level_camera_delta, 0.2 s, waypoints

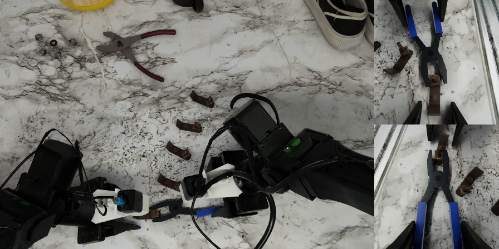R 34 830 171, -57 81 -15, -26 0 97, 57. L -108 843 142, 74 67 3, 3 1 -100, 35. Camera 858, -1 94 35, 100 1 0

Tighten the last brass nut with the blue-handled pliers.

R500500500500500501490 L501500500500500500465
